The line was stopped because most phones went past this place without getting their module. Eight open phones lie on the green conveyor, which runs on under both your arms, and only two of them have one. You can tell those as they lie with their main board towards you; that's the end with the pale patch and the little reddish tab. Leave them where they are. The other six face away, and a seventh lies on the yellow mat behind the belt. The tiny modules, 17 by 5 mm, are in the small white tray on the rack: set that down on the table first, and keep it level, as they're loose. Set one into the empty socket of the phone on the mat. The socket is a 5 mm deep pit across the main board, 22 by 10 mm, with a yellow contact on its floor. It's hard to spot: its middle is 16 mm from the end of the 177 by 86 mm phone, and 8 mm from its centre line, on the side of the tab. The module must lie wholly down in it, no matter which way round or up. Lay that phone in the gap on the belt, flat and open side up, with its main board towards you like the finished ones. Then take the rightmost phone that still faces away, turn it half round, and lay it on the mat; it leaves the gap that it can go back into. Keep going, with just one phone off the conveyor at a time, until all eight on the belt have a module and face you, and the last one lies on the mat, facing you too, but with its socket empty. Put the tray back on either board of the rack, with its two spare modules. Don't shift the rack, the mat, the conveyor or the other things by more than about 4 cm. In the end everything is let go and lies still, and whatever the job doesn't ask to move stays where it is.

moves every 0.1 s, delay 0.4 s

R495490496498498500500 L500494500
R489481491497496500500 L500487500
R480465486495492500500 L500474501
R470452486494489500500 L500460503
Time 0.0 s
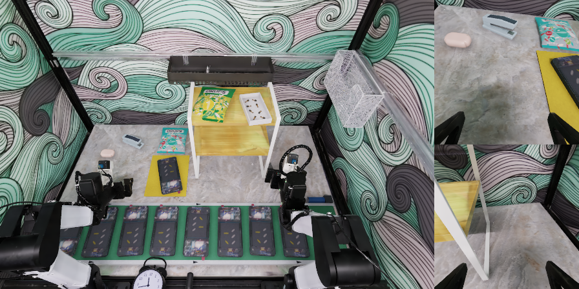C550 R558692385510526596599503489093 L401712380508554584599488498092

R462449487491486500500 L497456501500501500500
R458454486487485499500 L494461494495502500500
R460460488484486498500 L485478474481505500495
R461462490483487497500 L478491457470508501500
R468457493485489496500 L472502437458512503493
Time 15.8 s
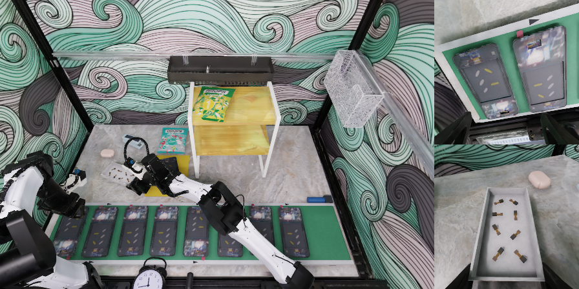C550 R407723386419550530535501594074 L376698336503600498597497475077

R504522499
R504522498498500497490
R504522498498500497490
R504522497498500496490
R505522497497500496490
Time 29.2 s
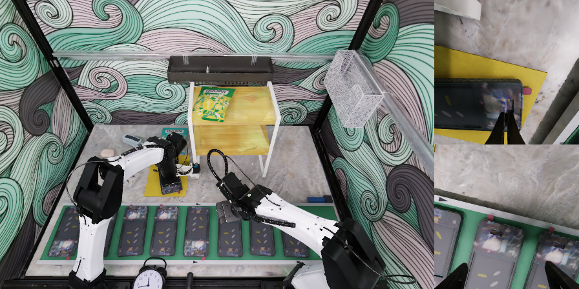C550 R512706344492592538597498524091 L452720378503600503523502403004

L500500497
L501498499
L501498500
L501498500
L501498500
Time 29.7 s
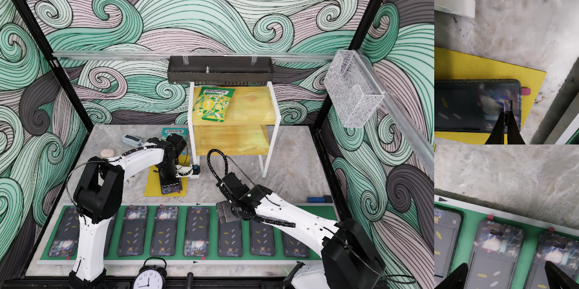C550 R512706344492592538597498524091 L452721378502600502521502402004

L501498500
L500498501
L500498501
L500498501
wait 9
L502500500
L503503501500499500500
L503505501
L504507502500498500500
L504507502
L504508501
L503508501
L502508501
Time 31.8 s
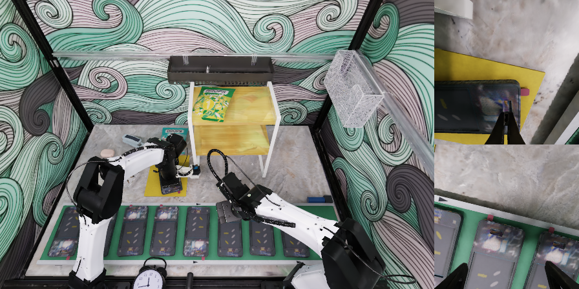C550 R512706344492592538597498524091 L452721378503600502521502402004

L501508501
L501508501
L501508500
L500507500
L500504501
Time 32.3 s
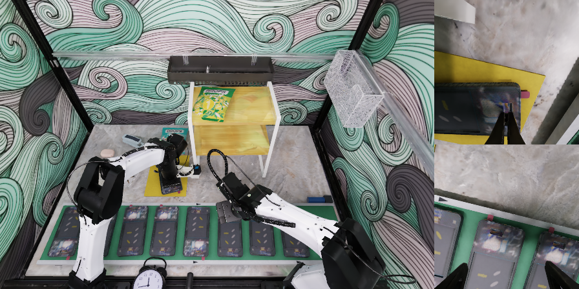C550 R512706344492592538597498524091 L453721378503600503522502402004

hold
hold
hold
hold
hold
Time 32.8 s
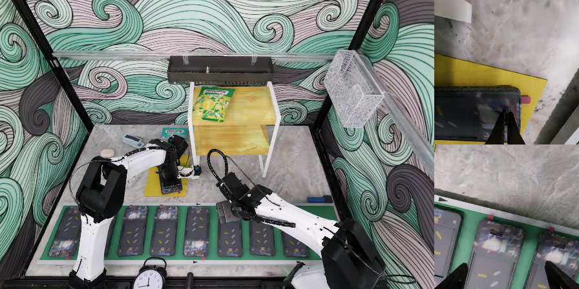C550 R512706344492592538597498524091 L453723378503600502523501403004

hold
L499500499
L498501498
L498501498
L498501498
L498501497
L498501497
L498501496
L499500497
L499499498
L500498500
L500498500
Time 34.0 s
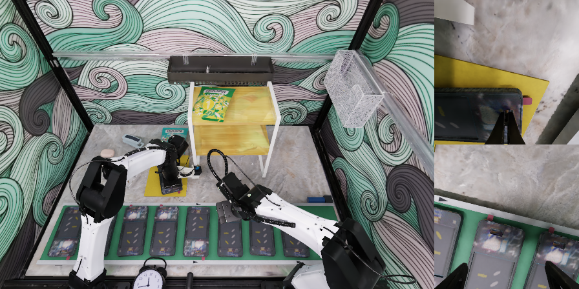C550 R512705344492592538597498524091 L454723378503600502523502403004

L500498500
L499498500
L499498500
L499498499
L500498499
L500498500
L500498500
L500498500
L500498500
L500498500
L500498500
L500498500
L500498501
L500498501
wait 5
L500500501500500500514
L500500501500500500513
L501500501500500500508
hold
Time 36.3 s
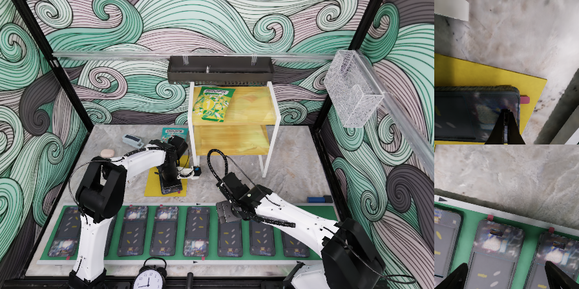C550 R512705344492592538597498524091 L453723378503600502523501403004

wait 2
L500492501
L501484502
R497500501 L499477501
R494500502 L497473500
R478500507 L479478499499504500500
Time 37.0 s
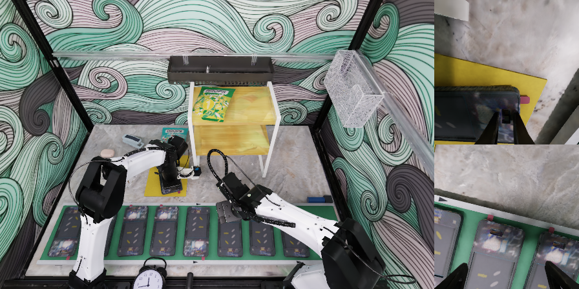C550 R512705344492592538597498524091 L453723378503600502523501403016

R464499512 L464484500498509501500
R444499518 L438492503497514502500
R434499521 L421500503496519502500
R431498527 L414504505495524502500
R433499528502502499500 L416505510495528502500
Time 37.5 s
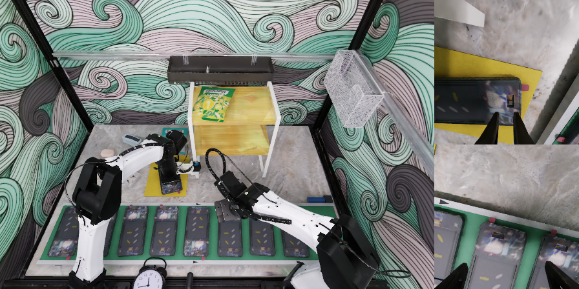C550 R509706346492593537597498524091 L452715379504600504521503402016

R440500533501502498500 L422504519496530501500
R444502535500502497500 L426504527495532501500
R448508539500502496500 L434510531494531501500
R451513540499501495500 L439519526491529502500
R460523534499501494500 L458525511490524502500
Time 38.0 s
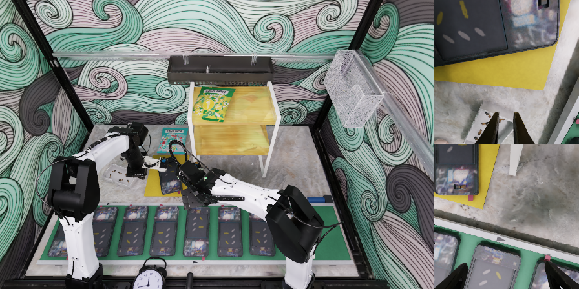C550 R479706358488592537596501527091 L419713384501600502505502400016

R468531528498500493500 L474527501490519501500
R485533514497500492500 L490528492491513500500
R495532506498500493500 L498529493492508499500
R506525497498501493500 L501525493494505499500
R506517497500500495500 L501524494494503499500
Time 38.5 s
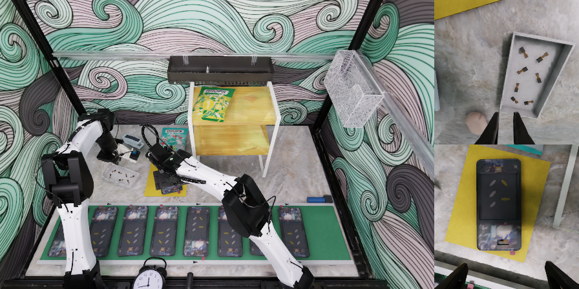C550 R453709377486591539597504526091 L392712399498600504477503403016

R505511498500500496500 L501523493494502499500
R505511498500500496500 L501522494494501499500
R504508498501500496500 L502522493494501499500
R504508498501500496500 L502521493494501499500
R504508498501500496500 L501519494495501499500
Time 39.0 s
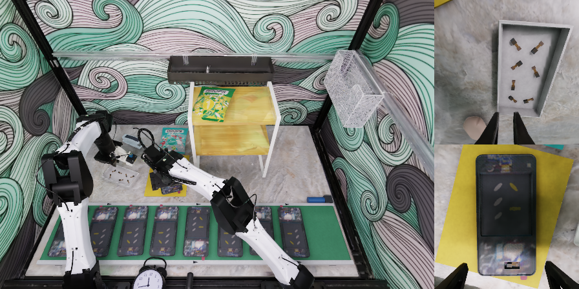C550 R449718381489592537597501526091 L390714399498600502470501405016

R504508498501500496500 L501512495496501499500
R503508498500500497500 L501505498
R502506497
R500504498
R500503498
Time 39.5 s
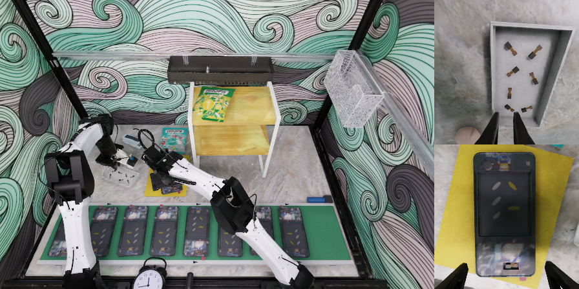C550 R450719381490592537597500525091 L391719397498600497469497405016

R499502498
hold
hold
hold
hold
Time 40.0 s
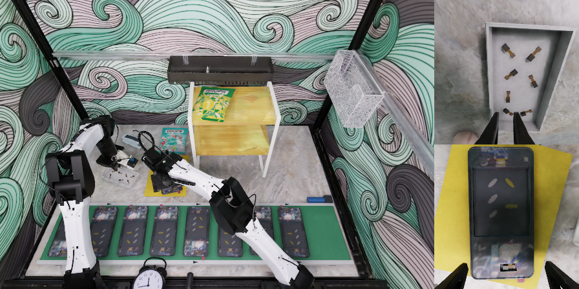C550 R451720380492592538597498525091 L391720397498600496468496405016

hold
hold
hold
hold
R500501500
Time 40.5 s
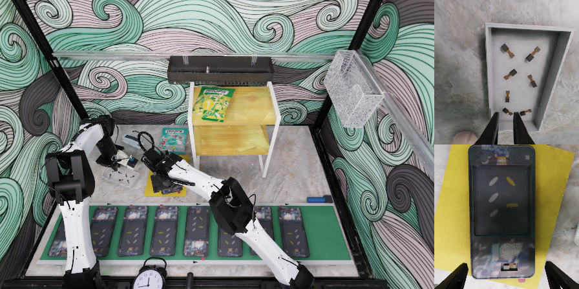C550 R450721380492592537597498526091 L391719397498600496468496405016

R499503500
R498505500
R497507500500501500500
R496507500
R495505500
R495500501
R495500501
R495500501
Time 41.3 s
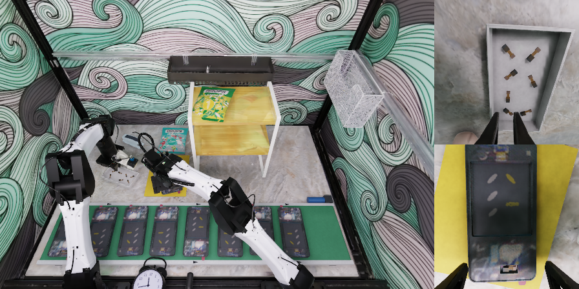C550 R451723380493593537597497526091 L391719397499600496468496405016

R495500501
R495500501
R495500501
R495500501
R497500501
R499497501
R500492502
R500491502
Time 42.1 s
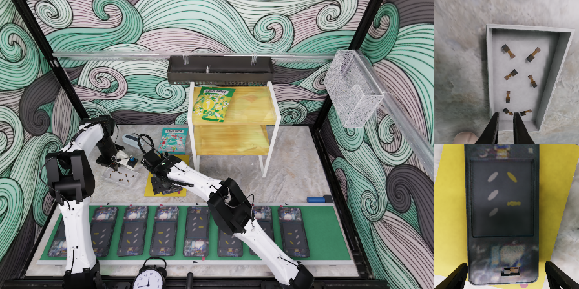C550 R450724380493593537597497525091 L391719397499600496468496405016

R501493502
R502494501
R502494501
R501494501
R501494500
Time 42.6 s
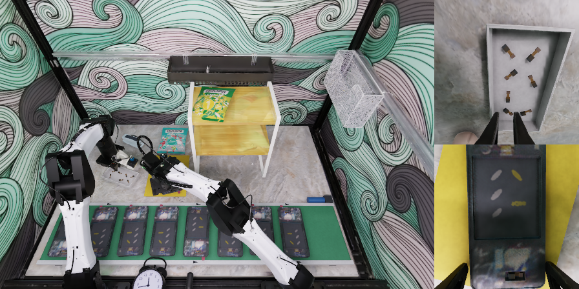C550 R449725380493593537597497525091 L391719397499600496468496405016

R501494500
R500494500
R500495500
R500495499
R500495500
R500495499
R500496500
R500498500
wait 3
R500503500
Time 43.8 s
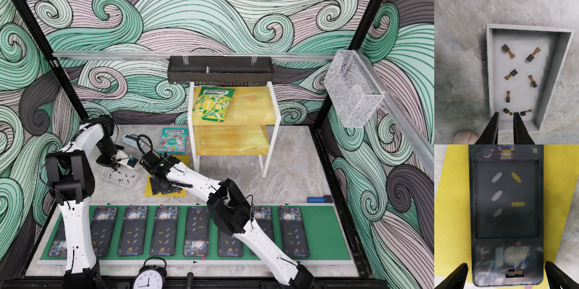C550 R449724380493592538597498525091 L391719397499600496468496405016

R500505501
R500507501500501500500
R501509502
R501508502
R501508502
R500508502
R501508502
R500508502
R501508502
R502509501
R502509500
R503508500
R503508500
R503508500
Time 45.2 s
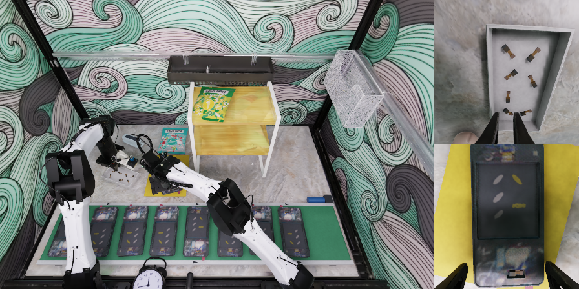C550 R448724380492592538597498525091 L391719397499600496468496405016

R503500500
R503493499
R503483500
R503472500
R502473500
R504485498
R507508494497500496500
R507518495497500496500
R505523496497500496500
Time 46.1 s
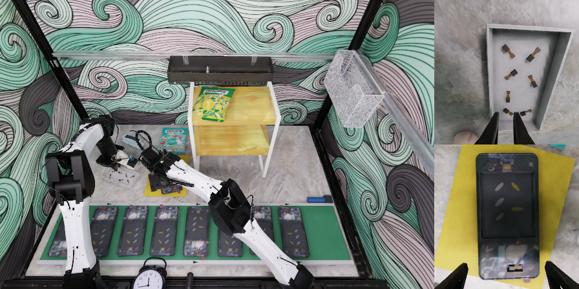C550 R448717381490591540597500524091 L391719397499600496468496405016

R502518499
R498508501
R499508501
R500506500
R500505500
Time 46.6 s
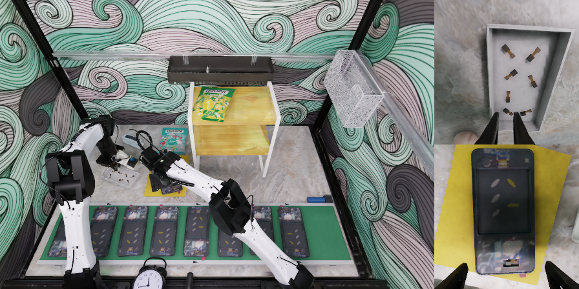C550 R450719380493592537597498524091 L391719397499600496468496405016

R500505500
R501505500
R501504500
R501504499
R500504500
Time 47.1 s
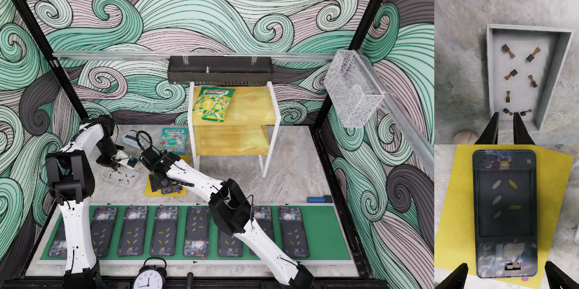C550 R449720380492592538597498524091 L391719397499600496468496405016

R501504500
R500504499
R500501500
hold
R500498500
R500498500
R500498500
hold
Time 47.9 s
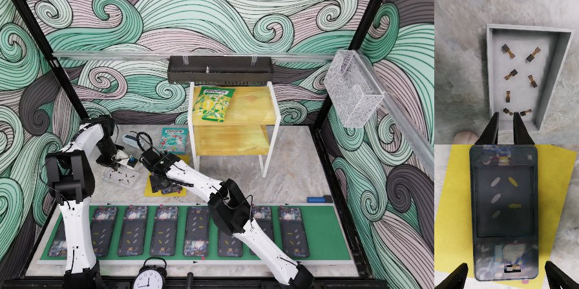C550 R449721380493592537597498524091 L391719397499600496468496405016

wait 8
R500500500
R500501500
R500503500
R499505500
R499507500
R499508500
R499508500
R500508500
R500507500
R500507500
R500505500
R499503500
R500502500
R500502500
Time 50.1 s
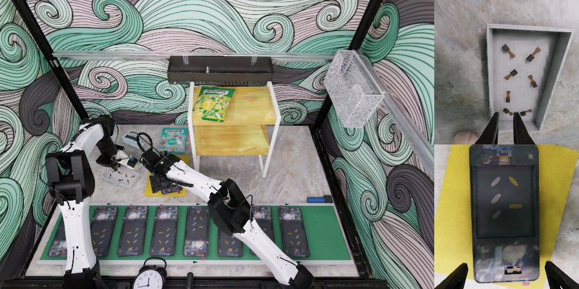C550 R449722380493592537597498524091 L391719397499600496468496405016

hold
hold
hold
hold
R500501499
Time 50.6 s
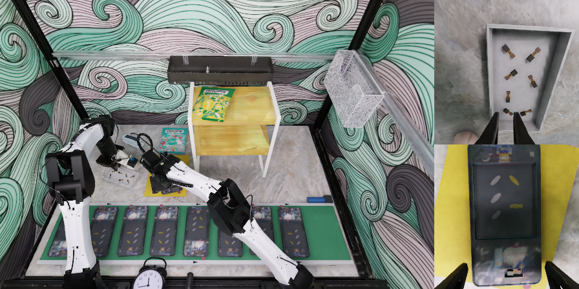C550 R449723380493592538597498524091 L391719397499600496468496405016

R500502500
R500505500
R500506500
R500507500
R500506500
R499502501
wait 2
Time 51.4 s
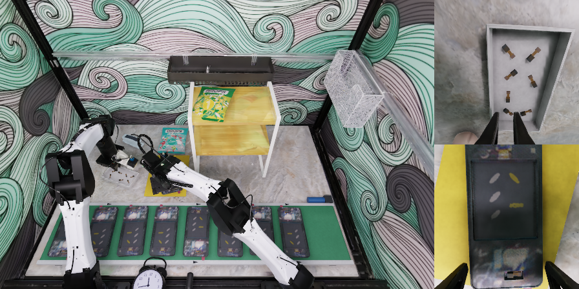C550 R449725380493593537597497524091 L391719397499600496468496405016

hold
hold
hold
R500500500501500501460
R500500500501500501460
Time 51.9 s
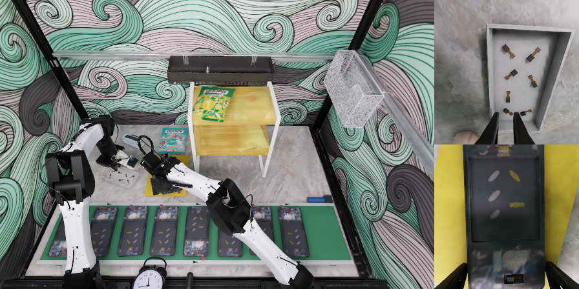C550 R449726380493592537597498524091 L391719397499600496468496405016

R500499500500500501460
R500500499500500500460
R500500500500500500460
R500492500
R500484500
R500471499
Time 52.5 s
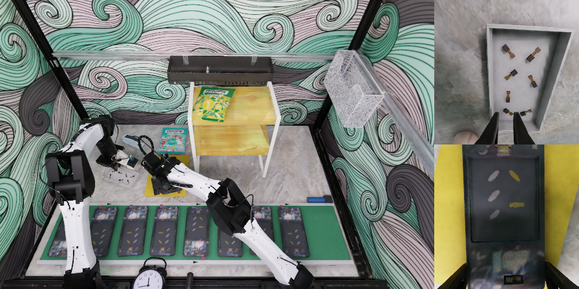C550 R449726380492592538597498524086 L391719397499600496468496405016

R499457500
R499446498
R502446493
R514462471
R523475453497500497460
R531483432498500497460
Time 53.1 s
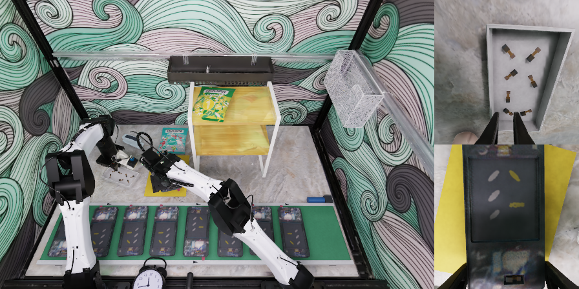C550 R449718380492592538597498524086 L391719397499600496468496405016

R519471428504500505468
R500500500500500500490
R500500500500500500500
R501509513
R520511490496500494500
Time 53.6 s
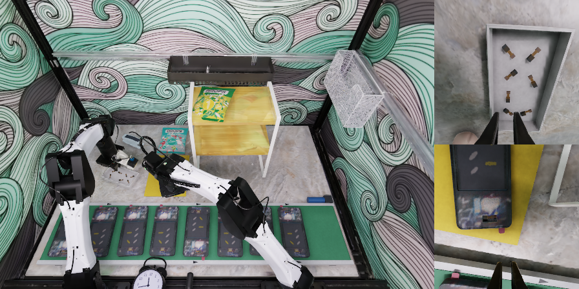C550 R460713365500595532597492525005 L391719397499600496468496405016

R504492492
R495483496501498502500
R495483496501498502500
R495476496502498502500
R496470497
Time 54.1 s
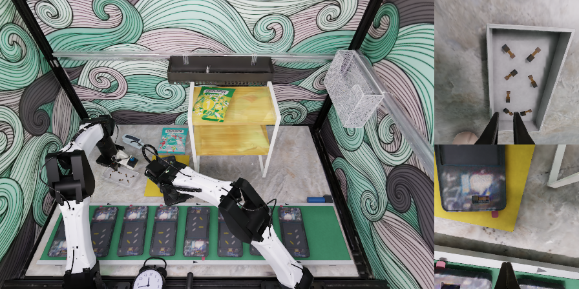C550 R463716362503595531597490524000 L391719397499600496468496405016

R492466505503499503514
R489468512504499503514
R481481528506499504540
R476499542508499504539
R473525550509499502540
R477544553508500500539
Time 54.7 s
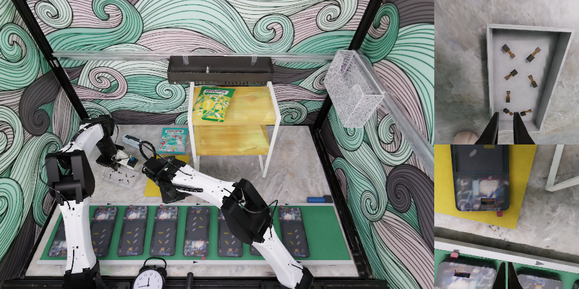C550 R460709362499595533597492525008 L391719397499600496468496405016

R484546543507501500534
R488537533507500501517
R493524521506500502505
R495519515505500502500
R499518511
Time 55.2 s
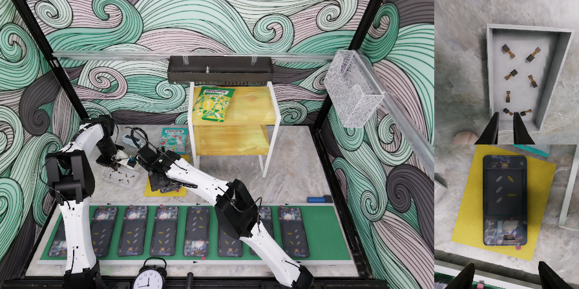C550 R449710376491591541597498526082 L391719397499600496468496405016

R501513509
R500509509
R502510508
R503511508
R503511507
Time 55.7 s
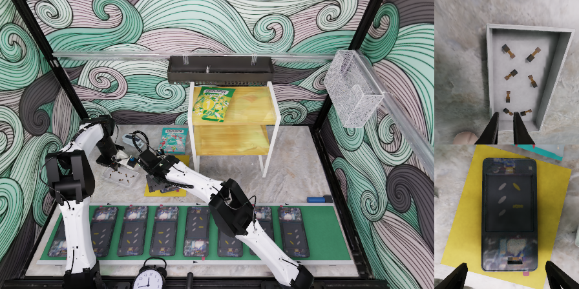C550 R446717380489589545596499527092 L391719397499600496468496405016

R504511506
R504511505
R503510502
R502507500
hold
